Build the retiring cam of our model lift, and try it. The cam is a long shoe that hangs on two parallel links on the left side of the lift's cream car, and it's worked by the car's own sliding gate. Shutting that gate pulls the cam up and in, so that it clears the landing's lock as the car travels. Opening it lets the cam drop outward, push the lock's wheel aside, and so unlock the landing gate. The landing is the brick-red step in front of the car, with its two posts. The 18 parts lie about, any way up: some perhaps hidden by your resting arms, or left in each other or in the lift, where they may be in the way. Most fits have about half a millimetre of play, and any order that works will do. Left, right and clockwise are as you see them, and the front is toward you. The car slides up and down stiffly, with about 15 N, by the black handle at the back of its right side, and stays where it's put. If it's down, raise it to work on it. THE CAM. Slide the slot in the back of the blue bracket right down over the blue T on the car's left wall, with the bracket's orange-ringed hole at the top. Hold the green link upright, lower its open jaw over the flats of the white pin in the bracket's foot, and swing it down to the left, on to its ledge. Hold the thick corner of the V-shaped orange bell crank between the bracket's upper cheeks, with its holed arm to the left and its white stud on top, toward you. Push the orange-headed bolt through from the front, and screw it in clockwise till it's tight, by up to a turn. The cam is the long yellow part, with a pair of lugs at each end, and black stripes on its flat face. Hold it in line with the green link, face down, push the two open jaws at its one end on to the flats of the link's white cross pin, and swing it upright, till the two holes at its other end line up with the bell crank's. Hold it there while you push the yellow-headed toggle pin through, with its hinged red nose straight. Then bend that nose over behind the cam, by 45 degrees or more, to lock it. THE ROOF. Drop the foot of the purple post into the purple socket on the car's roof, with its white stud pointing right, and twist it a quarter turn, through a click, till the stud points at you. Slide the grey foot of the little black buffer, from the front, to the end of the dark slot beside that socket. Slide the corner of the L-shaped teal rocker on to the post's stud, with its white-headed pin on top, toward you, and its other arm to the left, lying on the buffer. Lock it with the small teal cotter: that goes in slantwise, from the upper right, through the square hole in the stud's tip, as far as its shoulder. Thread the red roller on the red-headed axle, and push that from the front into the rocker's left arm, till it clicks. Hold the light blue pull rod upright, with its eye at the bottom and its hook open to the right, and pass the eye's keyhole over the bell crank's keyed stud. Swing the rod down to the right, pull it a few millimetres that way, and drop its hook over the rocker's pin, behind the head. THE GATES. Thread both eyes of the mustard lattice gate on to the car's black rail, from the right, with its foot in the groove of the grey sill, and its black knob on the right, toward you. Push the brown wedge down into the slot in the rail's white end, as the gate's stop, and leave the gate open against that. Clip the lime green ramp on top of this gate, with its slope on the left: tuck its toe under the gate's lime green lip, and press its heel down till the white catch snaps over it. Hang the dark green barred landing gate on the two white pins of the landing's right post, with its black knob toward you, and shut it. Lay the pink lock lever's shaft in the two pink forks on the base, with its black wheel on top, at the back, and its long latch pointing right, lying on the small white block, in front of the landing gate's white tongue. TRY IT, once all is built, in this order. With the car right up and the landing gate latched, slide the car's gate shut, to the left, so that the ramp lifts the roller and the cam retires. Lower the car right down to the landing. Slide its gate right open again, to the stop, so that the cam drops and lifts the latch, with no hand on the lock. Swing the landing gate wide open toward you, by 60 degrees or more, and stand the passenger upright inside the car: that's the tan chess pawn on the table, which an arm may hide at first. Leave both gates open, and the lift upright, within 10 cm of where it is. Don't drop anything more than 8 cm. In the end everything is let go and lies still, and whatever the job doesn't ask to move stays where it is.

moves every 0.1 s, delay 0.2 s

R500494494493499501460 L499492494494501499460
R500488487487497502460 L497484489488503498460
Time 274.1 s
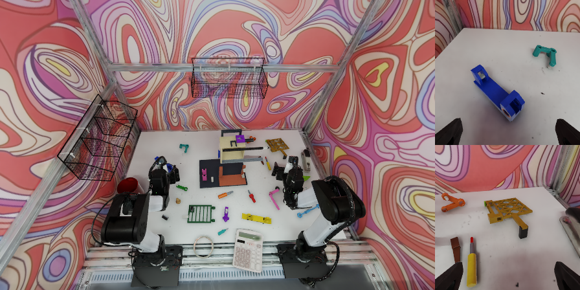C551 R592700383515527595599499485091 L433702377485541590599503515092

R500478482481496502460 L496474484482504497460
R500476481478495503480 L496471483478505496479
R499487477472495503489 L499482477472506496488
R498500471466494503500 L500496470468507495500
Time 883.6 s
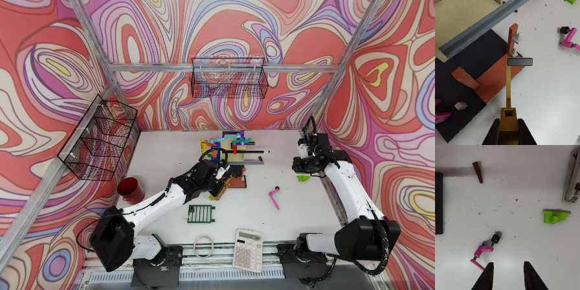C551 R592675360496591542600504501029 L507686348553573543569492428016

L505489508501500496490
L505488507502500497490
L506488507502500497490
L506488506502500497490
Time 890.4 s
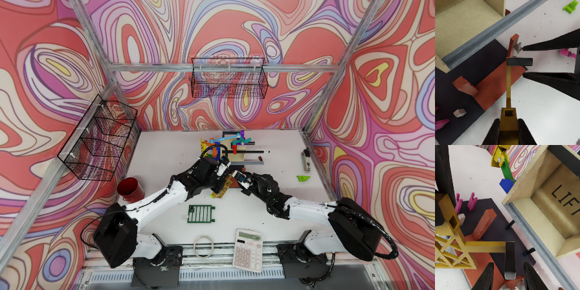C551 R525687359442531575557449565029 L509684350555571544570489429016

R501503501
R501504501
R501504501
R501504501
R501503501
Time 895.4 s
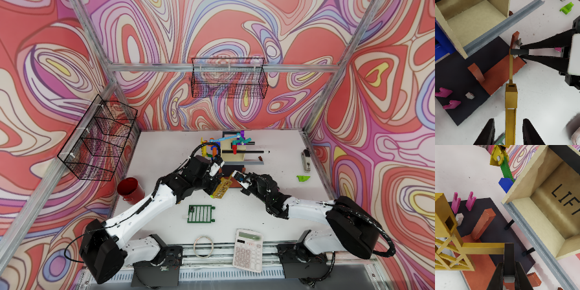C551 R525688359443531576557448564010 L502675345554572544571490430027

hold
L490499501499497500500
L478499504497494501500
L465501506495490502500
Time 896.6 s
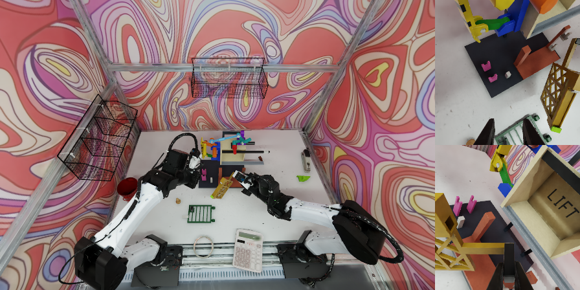C551 R526683357441528576558449564010 L476674351538578550587488452027

R530480486499500511491 L457505502491488504500
R530477485500498512491 L457507502491488504500
R531477483501497512491 L458510502490489504500
R531479487501498510491 L457512503489488504500
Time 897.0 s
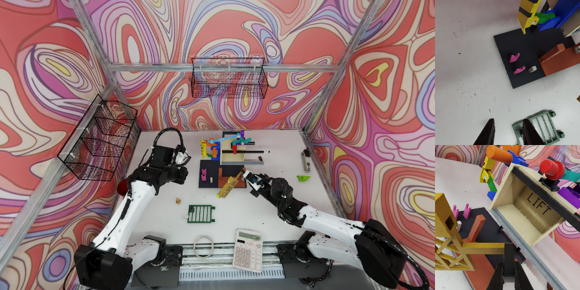C551 R536675353440519578565455561010 L461672353527581552594489467027

R531481492501499508491 L457511503489488504500
R530484495500500507491 L458510503489488504500
R532490500499502504491 L459509503490489504500
R533494503498504503491 L459509502490489504500
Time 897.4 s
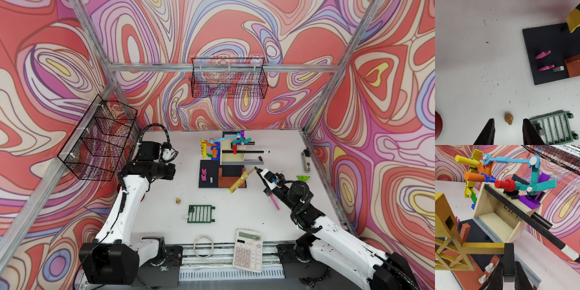C551 R549665352442506581573460555010 L446673356517586549598490482027

R534497506497506501491 L459510502490489504500
R535499507496508501491 L464510500491490504500
R536499508496509501491 L470510499491492504500
R537497508496510501491 L474510498492494503500
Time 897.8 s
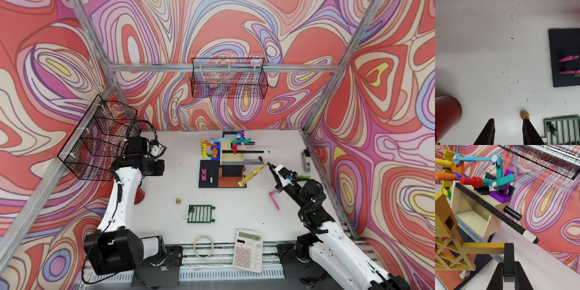C551 R562663355451505587580462547010 L434673358510588546600492495027

R538497507496511502491 L482510498493496502500
R539496506496512502491 L489510497494497502500
R536495505497511502491 L495510496495499502500
R536496504497511503491 L496509497495499501500
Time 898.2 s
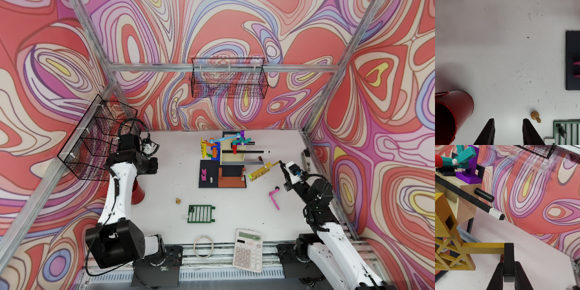C551 R576665358465509593587466536010 L428673358506590543600493499027

R537499504496512504491 L496509497496499501500
R533500503496511504491 L496509497496499501500
R534502503495512505491 L497508497496499501500
R536504503494513506491 L497507497497499501500
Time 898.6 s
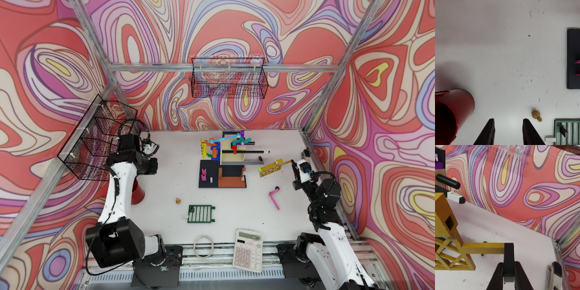C551 R589667359481512597593470522010 L428674358506590542600494499027

R532502502495511505491 L498505498
R533503504495512508491 L499503498
R533504506495512509491 L500503499
R526501506496509508491 L500503499
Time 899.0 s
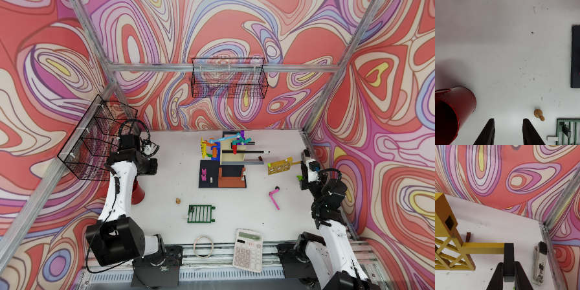C551 R601671360494517598597476510010 L427675358504591541600495500027

R520498511498507509491 L501503499
R514494515500506509491 L501503499
R513494518500505509491 L501502499
R511490514501504506491
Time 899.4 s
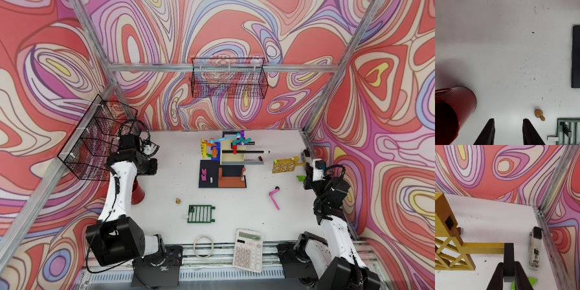C551 R607676362500525597599487503010 L427675358504591540600495500027

R507486513503503504491
R503484513504502503491
R502486514503501503491
R500488514503500503491
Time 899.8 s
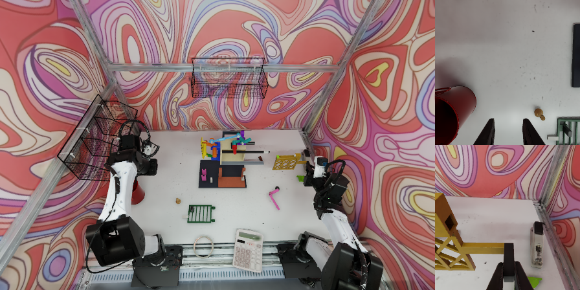C551 R610677365502527596600495499010 L427675357504592540600495500027

R499487513503500502491
R499487513503500502491
R499487513503500502491
R500486510503500501491
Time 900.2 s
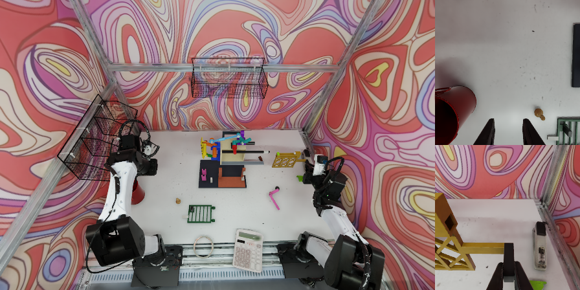C551 R609678368501528596600499499010 L427675357504592540600495500027

R501486507503500500491
R501486506503500499491
R501486505503500499491
R501487505503500499491
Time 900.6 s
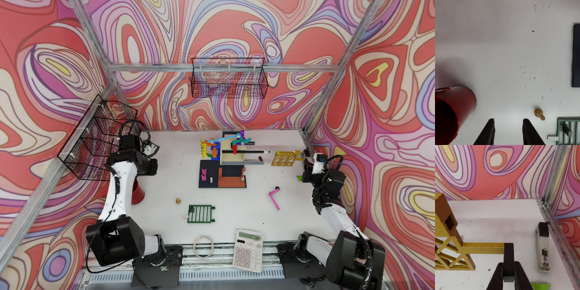C551 R609678369501528596600501499010 L427675357504592540600495500027

R500487505503499498491
R500489504
R500494503
hold
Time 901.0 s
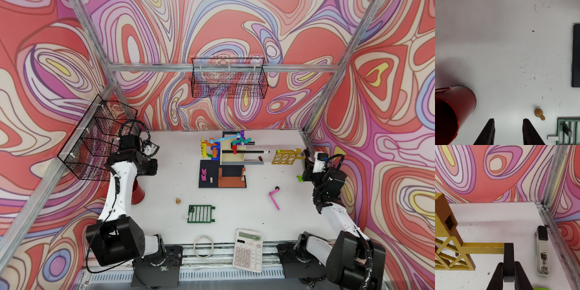C551 R609675371501526597600500499010 L427675357504592540600495500027

hold
hold
hold
hold
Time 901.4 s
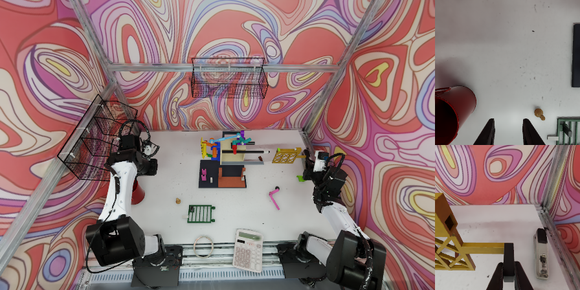C551 R609675371501526597600500499010 L427675357504592540600495500027

R494500500
R490500500
R488500499
R491500498
R494500497
R495501496500503501491
